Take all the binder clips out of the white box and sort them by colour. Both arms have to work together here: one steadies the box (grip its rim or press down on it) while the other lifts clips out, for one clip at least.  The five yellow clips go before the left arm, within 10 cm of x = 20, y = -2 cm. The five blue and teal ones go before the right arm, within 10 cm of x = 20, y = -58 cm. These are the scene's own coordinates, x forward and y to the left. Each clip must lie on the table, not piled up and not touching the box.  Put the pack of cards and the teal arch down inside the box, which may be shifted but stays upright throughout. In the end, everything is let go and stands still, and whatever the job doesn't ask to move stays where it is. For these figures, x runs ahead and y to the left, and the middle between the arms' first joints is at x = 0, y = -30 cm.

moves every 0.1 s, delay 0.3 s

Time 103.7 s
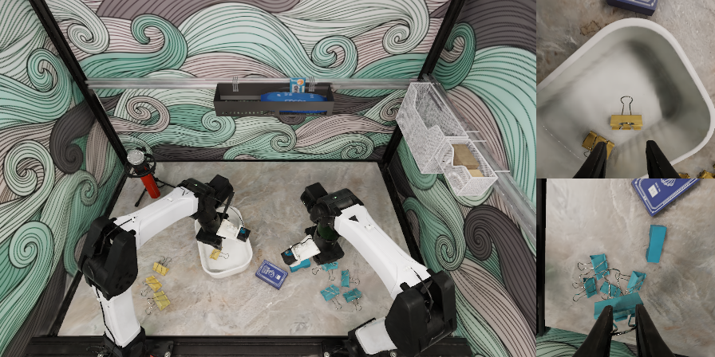C548 R531684337495600497465501594018 L460700358514599495469499405037

R498507500503500501490 L499504500
R497515500505499502490 L498509501
R496530499510499503490 L496515501
R494537501515499504490 L495519503
R492527505515499504490 L496515504
R492527512514500505490 L498515505
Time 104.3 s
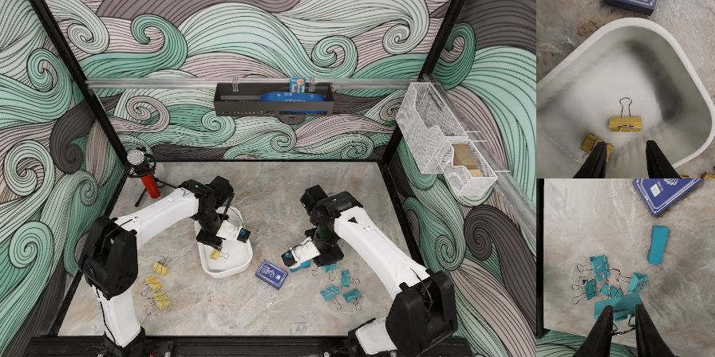C548 R532689336495600497465501594018 L459702358514599494469498405037

R493529516513501505490 L498514507502498499500
R496528512511501504490 L498513506
R498524511508501503490 L498512506
R498518514507501503490 L498509506
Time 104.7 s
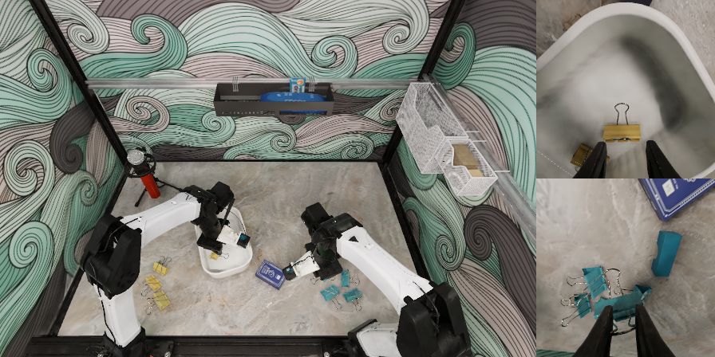C548 R532700334493600506463492593018 L459708357513599493468498405037

R499518512505501502490 L497508506
R500519509503500501490 L497507505
R500515506 L497505505
R500512505503499501490 L497505505
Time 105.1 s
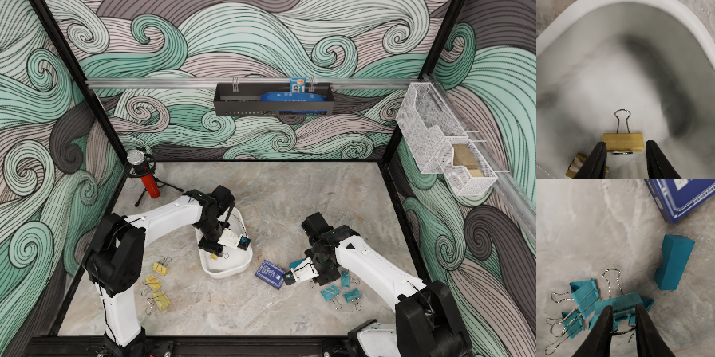C548 R532707336492599509465489593018 L459711357514599494468499405037

R500510505503499501490 L496504504
R500511504 L496505503
R501512504 L496505503
R501511503 L496505504
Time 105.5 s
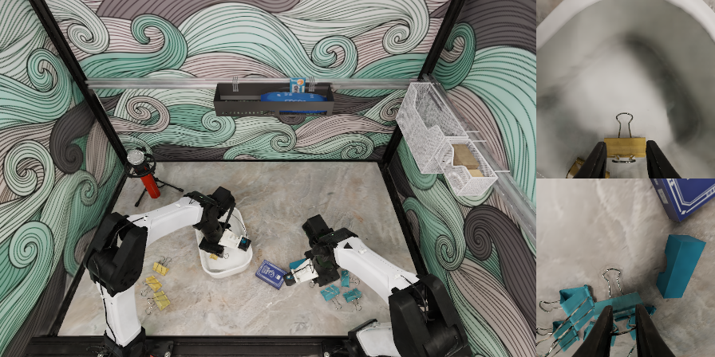C548 R533711336492599510464488593018 L460713358514599494468499405037

R501508504503500502490 L496505504
R500506505505500502490 L496505503
R499504504504500502490 L496504503
R498502503504500502490 L496502504
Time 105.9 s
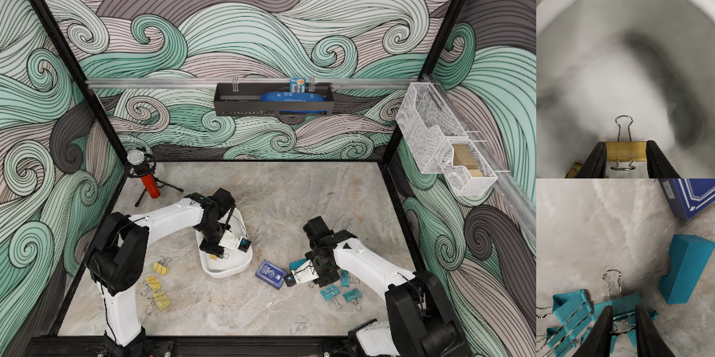C548 R534714337492599510464488593018 L460714358514599494468499405037

R498500503503500502490 L496501504
R498500502503500502490 L496500504
R498500502503500502490 L496500503
R498499501 L496500503
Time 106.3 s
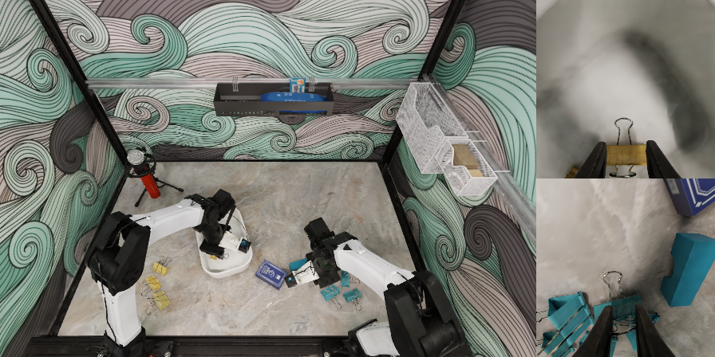C548 R534715337492599511465487593018 L459715358514599494468499405037

R498499502 L496500503
L497500502
hold
hold
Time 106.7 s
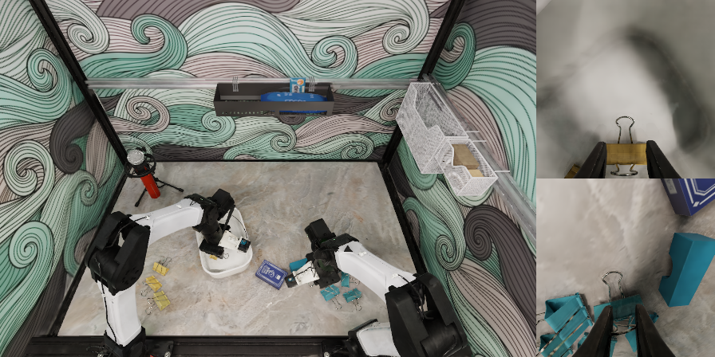C548 R534715338491599513465484592018 L459715358514599495469499405037

hold
hold
R500500499499499500515 L500500500500500501463
R500500499499499500515 L500500500500500501463
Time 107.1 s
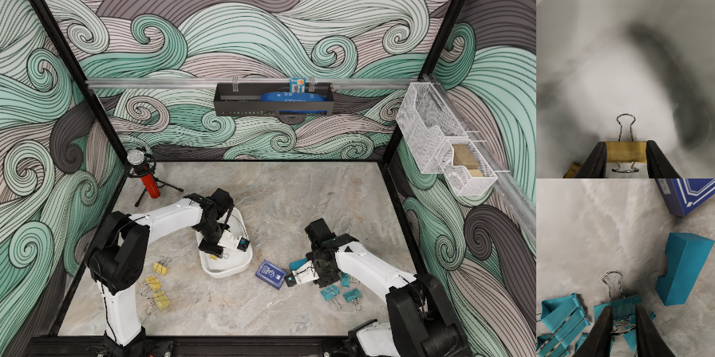C548 R533715338491599514465484592018 L458715359514599495469499405037

R500500499499500500513 L500500500500500501482
L500500500500500501482
L500500500500500501482
hold
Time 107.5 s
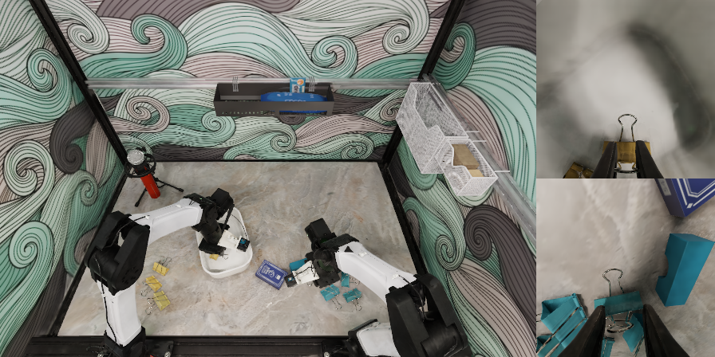C548 R533715338490599514464484592031 L458715359514599495469499405019

R501493499 L500491500
R501487498 L500482500501500500490
R501475496 L500464501502500500490
R500464496 L501447502505500498490
R496464496500504501540 L501437503506500498490
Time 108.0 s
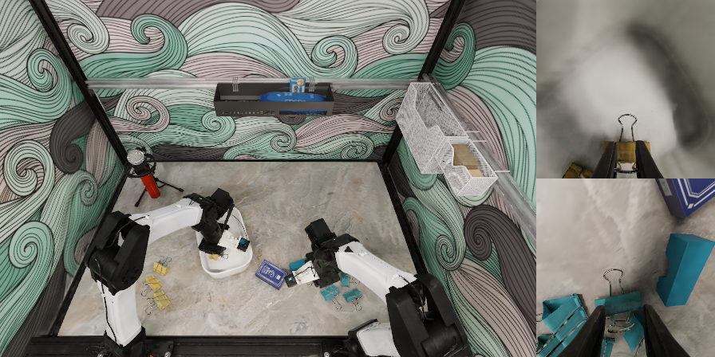C548 R534714337490599513464485592031 L458715358513599494469498405019

R493469494498508502540 L500433500507500497490
R491477492496510502528 L498437498506500498490
R487483492496512503507 L497442495505500499490
R485487494497513504500 L496443495504500499490
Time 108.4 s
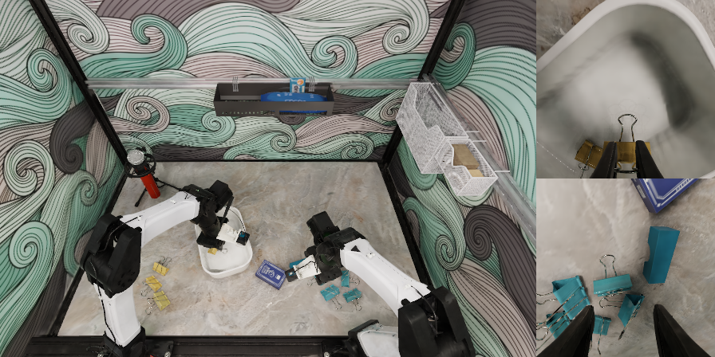C548 R533704339489598516467481593071 L459702360515599497470502405019

R484490497497514504500 L497443495505500499490
R481491499497517505500 L491447489504492499490
R477492502497519506500 L484451482503485499490
R475494503497521506500 L479466476501478500490
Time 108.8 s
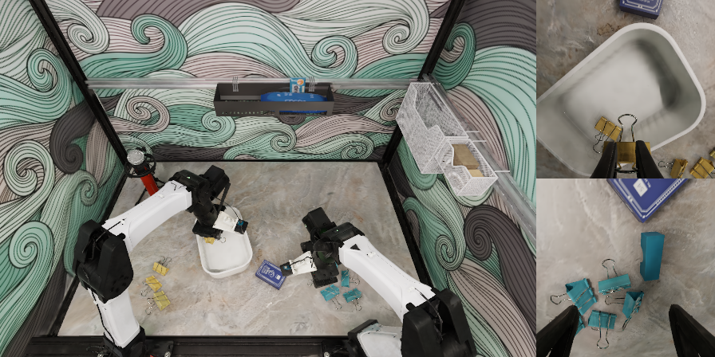C548 R529700337488598514477483596077 L459687361516599500471505405019

R474495504496522507500 L477477477500475499490
R473495505496522507500 L476490478500473500490
R472494507497522508500 L476499478498472500490
R471493507498522508500 L475501481499470500490
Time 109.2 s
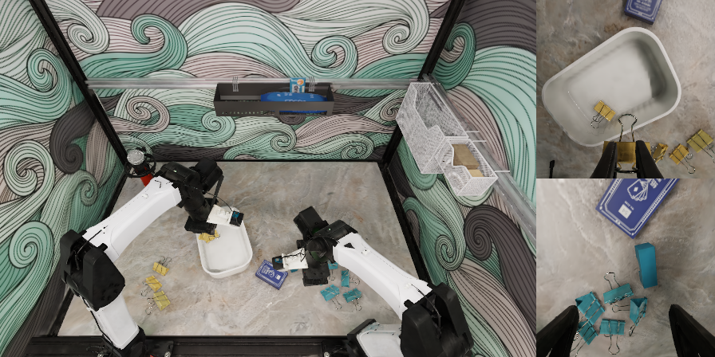C548 R523699337486598513494486599077 L455677356516599504486506401019

R470493508498522508500 L476500484501470499490
R470493508498522508500 L477499485502470499490
R469493509498523508500 L478499487503470498490
R469494508498523508500 L479500487503470498490
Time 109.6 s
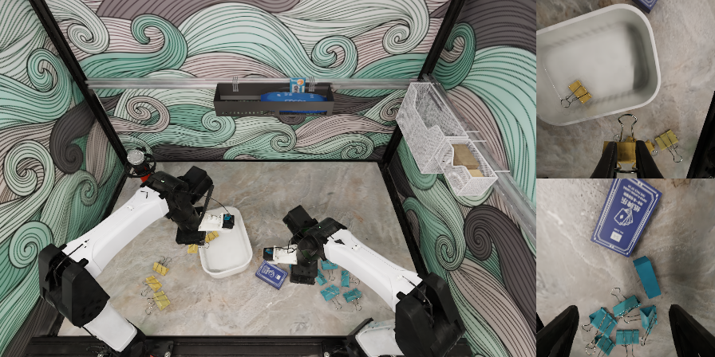C548 R516698338483598512514490599077 L447680348512599501513499401019

R469495509498522509500 L479501487503470498490
R471499509498521508500 L479501488503470498490
R473502509498518508500 L480501489504472498490
R478502509499514506500 L485499494504478499490
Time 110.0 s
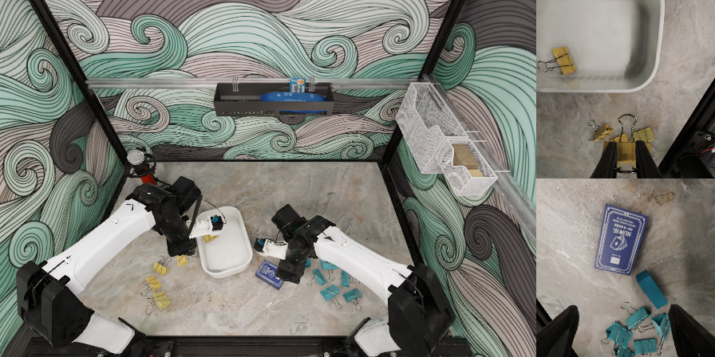C548 R509697339480597512534495594077 L441682342510599502541498409019

R481503508500510506500 L488499495504481499490
R484503508502507505500 L489499497504484499490
R485504507502505504500 L489500496504485499490
R487506506502504503500 L490498497504487499490
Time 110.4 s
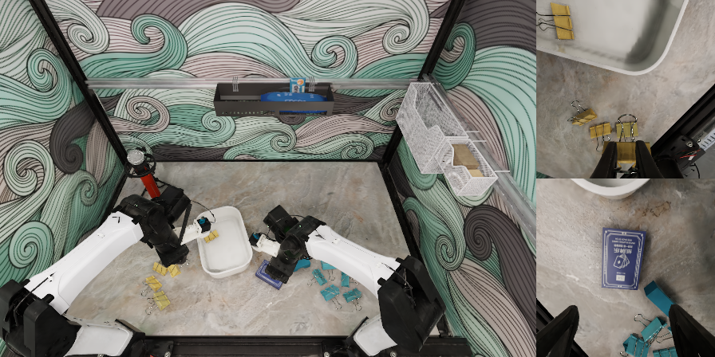C548 R504699340479597512547500588077 L436684338509600504561497421019

R490507504501503502500 L493496500505491499490
R492508503 L493497500505492499490
R493509502 L493498499504493499490
R493511502 L492498498504492499490
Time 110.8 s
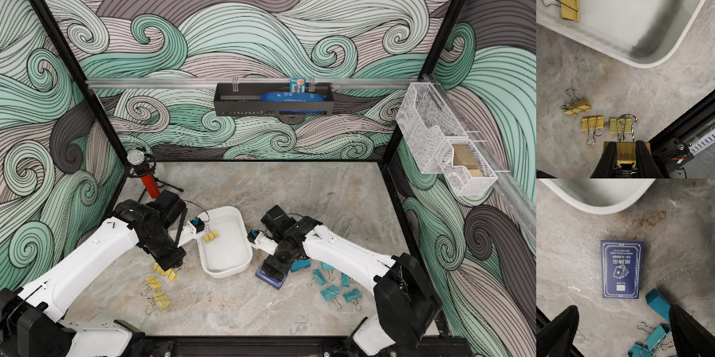C548 R502700342477596513551500586077 L433685336508600504570497429019

R493510502 L494497500505493499490
R493508502 L495497501505495500490
R494505501 L497496502505497500490
R494503501 L498496503505499500490
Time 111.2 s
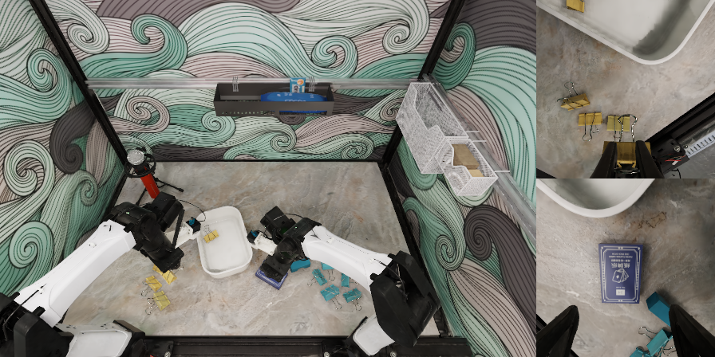C548 R501702342477596513552501586077 L432685334508600504575497434019

R495503500 L498496503505499499490
R495503500 L498496503505500499490
R495503500 L498497502504500499490
R496502500 L499498503
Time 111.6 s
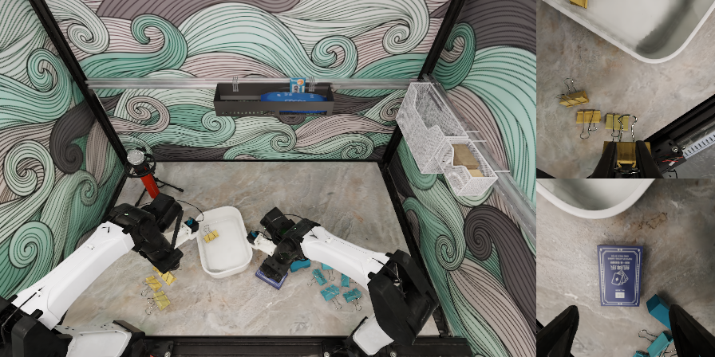C548 R501703342476596514552501586077 L432685334508600505576497436019

R497502501 L499500502
R499501501
hold
hold
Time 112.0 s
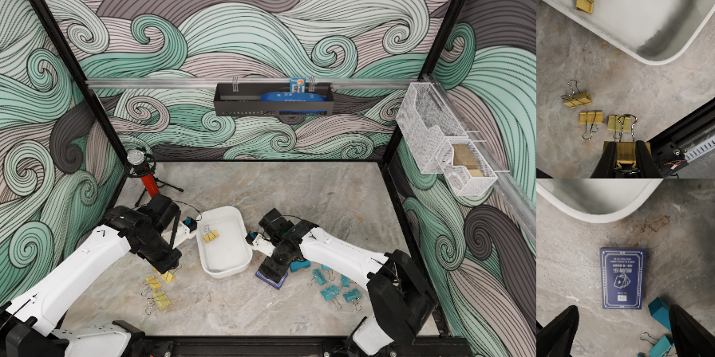C548 R500703342475596514552501586077 L431684335509599509577499436019

hold
R501505500 L501508501
R500510500 L502516502501500501490
R499517500 L504530503502500501490
R498521501 L506537506504500500490
